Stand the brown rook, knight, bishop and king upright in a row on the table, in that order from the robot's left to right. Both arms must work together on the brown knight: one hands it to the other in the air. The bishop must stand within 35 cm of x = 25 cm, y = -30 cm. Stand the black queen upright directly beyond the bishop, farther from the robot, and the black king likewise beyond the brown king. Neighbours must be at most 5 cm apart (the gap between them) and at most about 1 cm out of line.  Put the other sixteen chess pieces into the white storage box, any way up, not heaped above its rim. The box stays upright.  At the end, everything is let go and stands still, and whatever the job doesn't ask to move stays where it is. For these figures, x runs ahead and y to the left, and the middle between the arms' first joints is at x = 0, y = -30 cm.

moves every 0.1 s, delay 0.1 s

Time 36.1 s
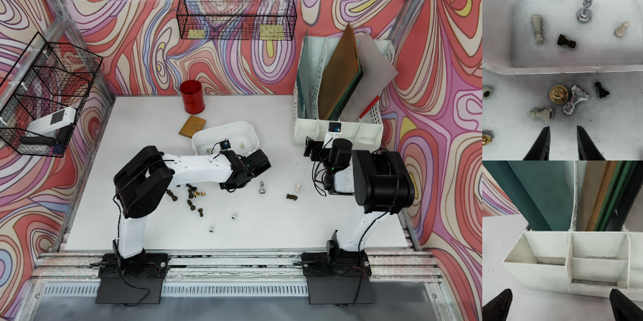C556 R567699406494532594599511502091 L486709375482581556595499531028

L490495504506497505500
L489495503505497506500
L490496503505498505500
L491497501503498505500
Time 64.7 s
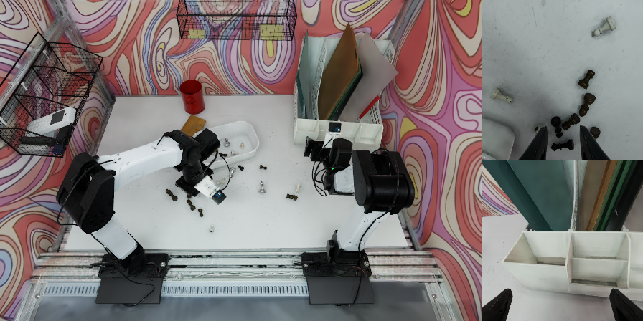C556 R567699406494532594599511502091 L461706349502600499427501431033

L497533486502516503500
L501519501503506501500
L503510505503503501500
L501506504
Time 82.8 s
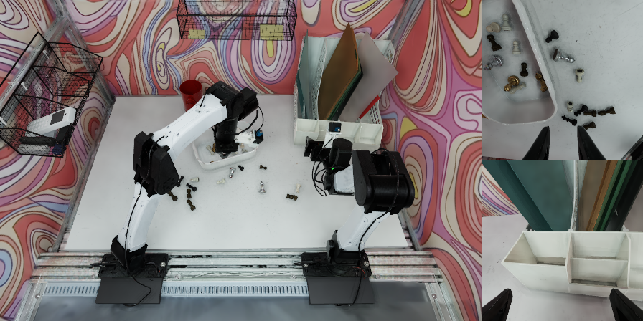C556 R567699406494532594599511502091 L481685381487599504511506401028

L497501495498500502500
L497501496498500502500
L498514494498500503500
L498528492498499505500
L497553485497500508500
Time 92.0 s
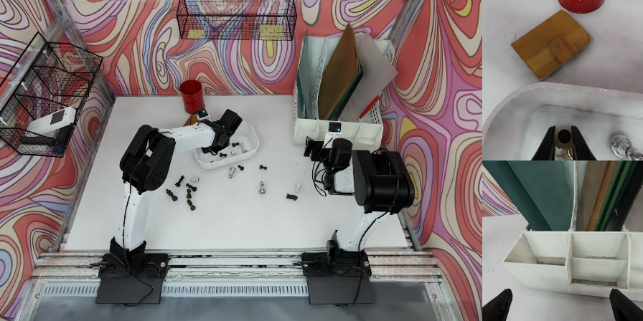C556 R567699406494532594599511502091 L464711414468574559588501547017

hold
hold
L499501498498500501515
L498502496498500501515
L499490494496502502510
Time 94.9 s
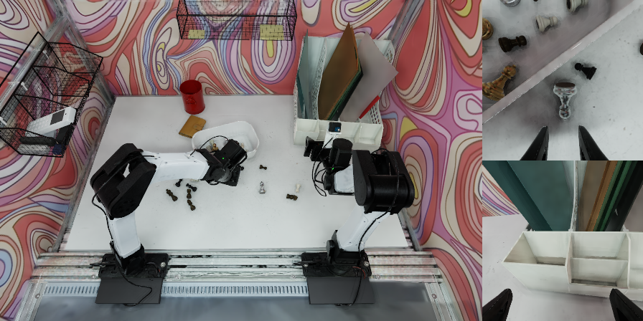C556 R567699406494532594599511502091 L485715376513589543596501470031

L501497500
L501497500
L501497500
L501497500
L501497501
L500497501
L500497501
L500497501
L500497501
L500498501
hold
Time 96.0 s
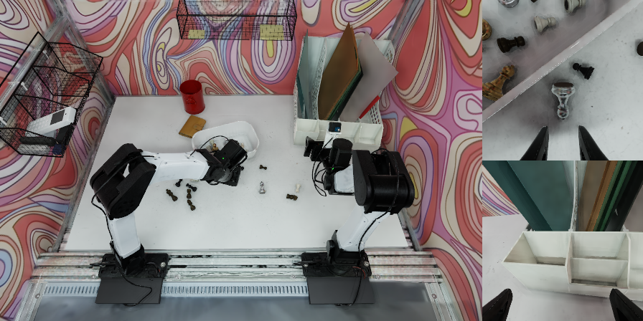C556 R567699406494532594599511502091 L485714376513589544595500470031

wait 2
L502506504501502500500
L504512508502503499500
L504518509501504499500
L501527507500504501500
L497531502497504503500
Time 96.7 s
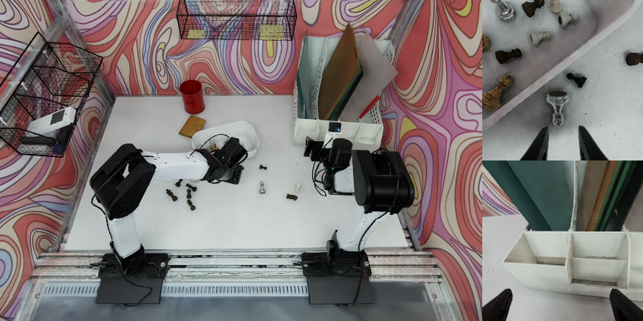C556 R567699406494532594599511502091 L488713379518586547595498468031

L493531498496502504500
L493525497496502504500
L494521496496501503500
L494521496496501503500
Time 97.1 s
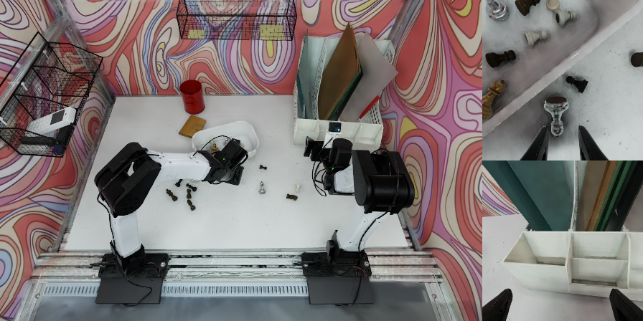C556 R567699406494532594599511502091 L488716379517587547594499467031

L494521496496501504500
L493521496496501504500
L493521496496501504500
L494518496496501503500
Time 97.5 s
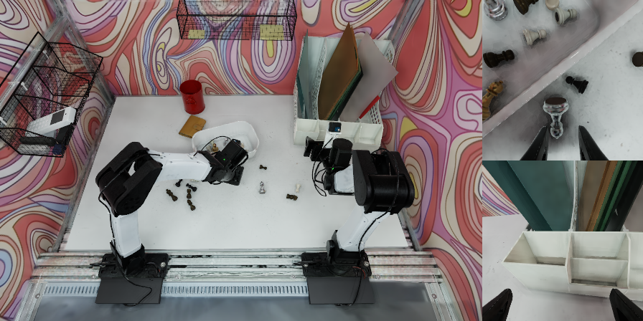C556 R567699406494532594599511502091 L487718379516587546594500467031

L495511497498501502500
L499503499
hold
hold
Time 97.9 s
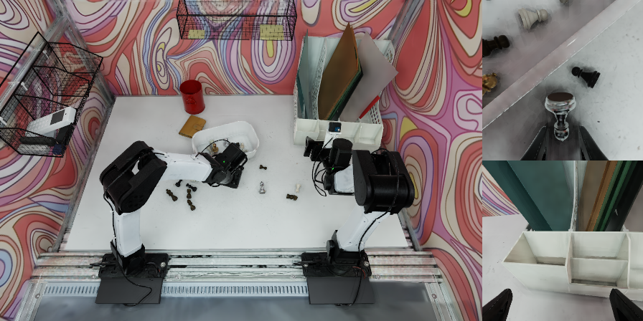C556 R567699406494532594599511502091 L486721379515589544594501466031

hold
L500499500500500500476
L500499499500500500476
L499500499499500500488
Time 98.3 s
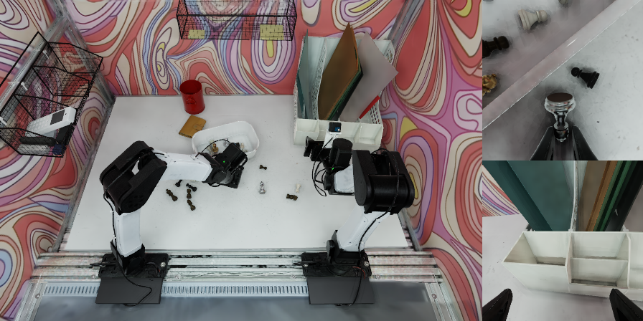C556 R567699406494532594599511502091 L486721379515589544594501466012

L498501498499500501495
L494490492498500502495
L491480486496500503495
L489455484496502504490
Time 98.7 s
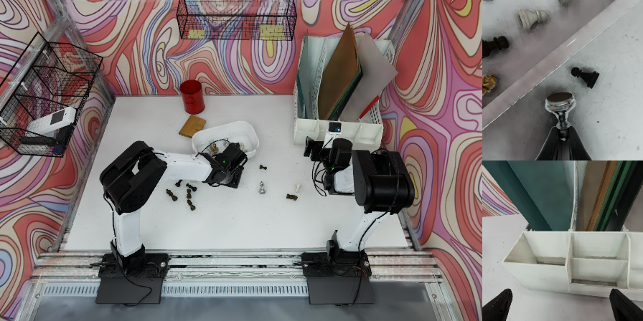C556 R567699406494532594599511502091 L485721378514589543594502466012

L490430485496503503490
L501412503500509499490
L509407517501514497490
L511436537502523497490
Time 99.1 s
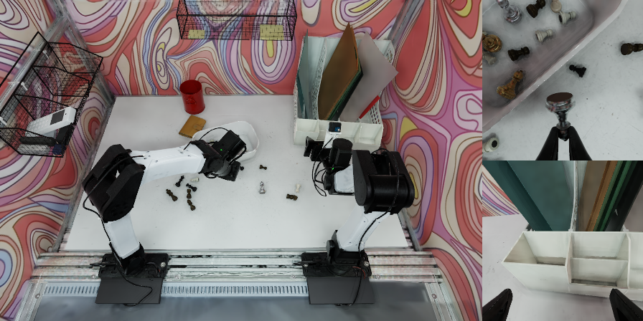C556 R567699406494532594599511502091 L487698379519589542592500460012

L508466552502529499490
L507505561502533501490
L510531564501536502490
L514540559503534500490
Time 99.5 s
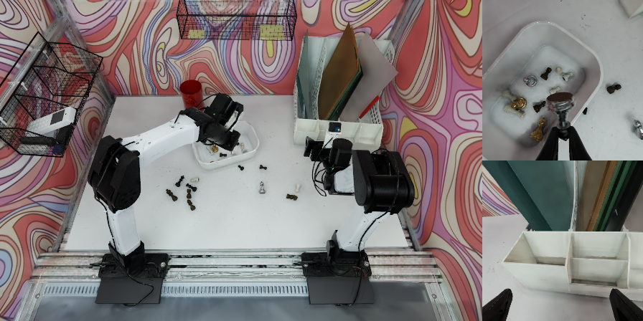C556 R567699406494532594599511502091 L487694400529588539580500440012

L517533558506530496490
L517527543508522494490
L516526530508514494490
L513525513505509495490
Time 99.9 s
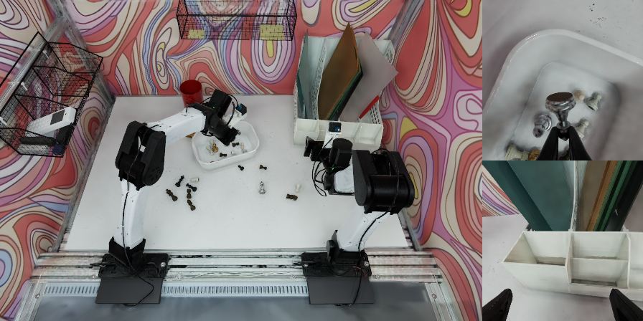C556 R567699406494532594599511502091 L487709415537587533566501425012

L509527504502505497490
L507520500500503498490
L505512500
L506502502501502497490
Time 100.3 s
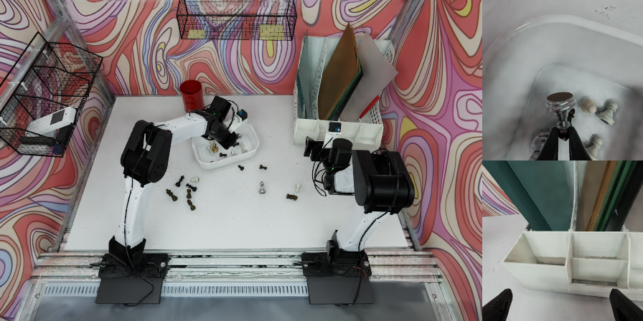C556 R567699406494532594599511502091 L488716416538587533564501423012

L506499501501502497490
L505500500
L505500499
L503501499
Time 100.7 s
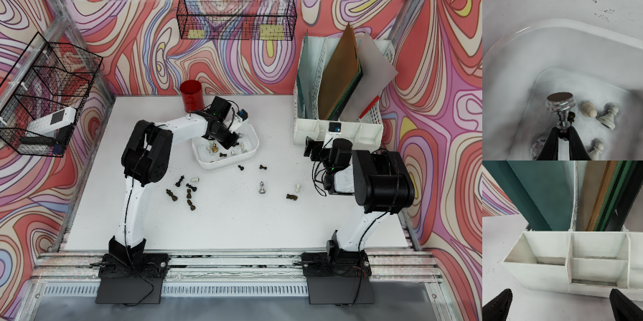C556 R567699406494532594599511502091 L489716416540586533563501422012

L502501499
L501502499
hold
hold
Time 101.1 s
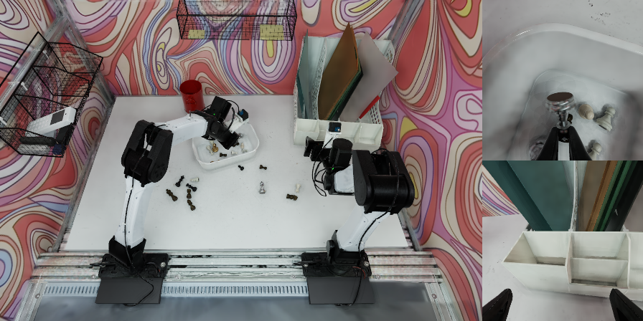C556 R567699406494532594599511502091 L490716416541585533562500422012

hold
L499502498499500501527
L498503497499500501527
L497491495498499502520
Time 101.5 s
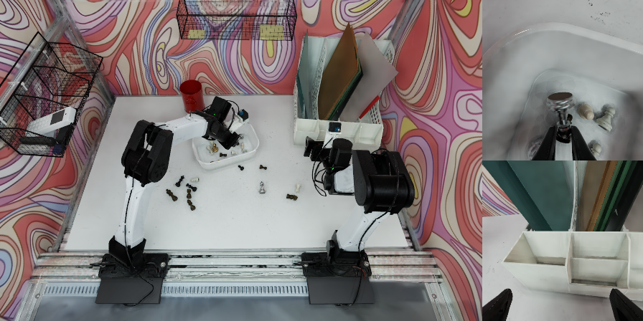C556 R567699406494532594599511502091 L490716416541585533562500422037

L496478494497499502500
L494458495496493503500
L493437498497488503500
L494426488499467505500
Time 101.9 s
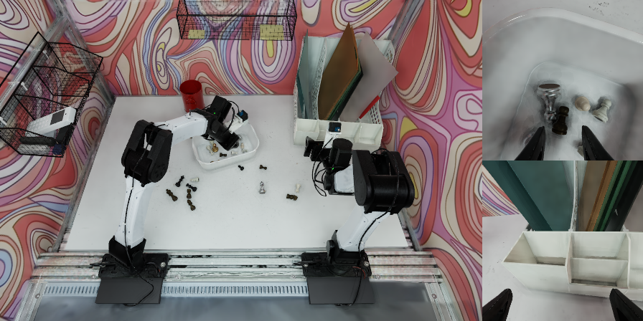C556 R567699406494532594599511502091 L489713415538588529564498424037

L494424473500448508500
L497428454504433507500
L499432449509424506500
L496446449517422501500
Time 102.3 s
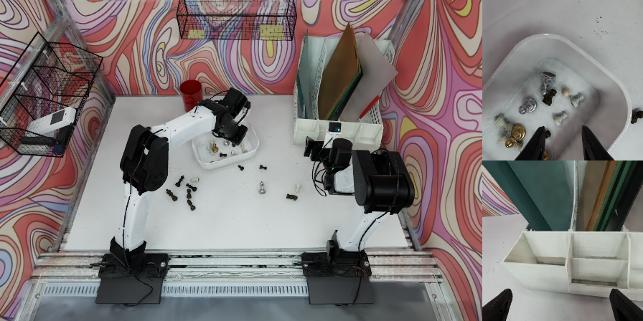C556 R567699406494532594599511502091 L495696403515590541592503460037

L493457455524421498500
L491490463526432496495
L495515472526443495495
L492548485520461498500
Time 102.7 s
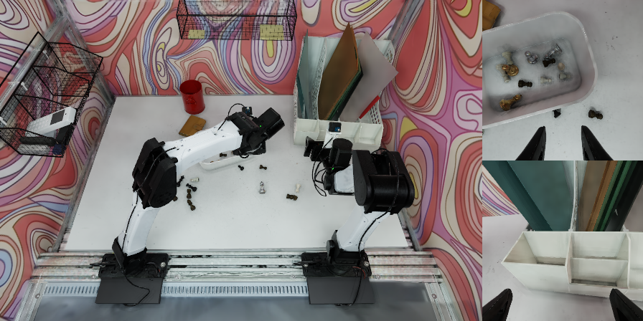C556 R567699406494532594599511502091 L502691388489581557598499519033

L486569495513475502500
L480558504509485504500
L482536512508490504500
L489508514508494501500
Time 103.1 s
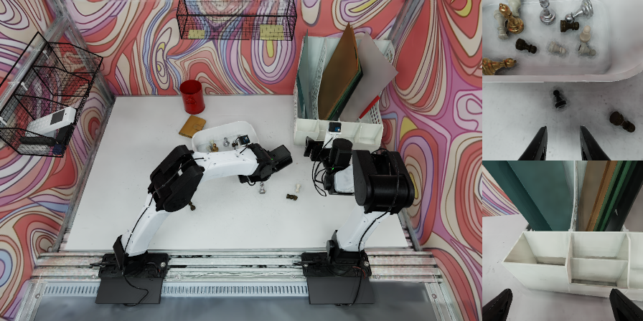C556 R567699406494532594599511502091 L499715383476579556593504535033

L492493513508495501500
L492490509507496502500
L491490506506497504500
L490490505506497504500
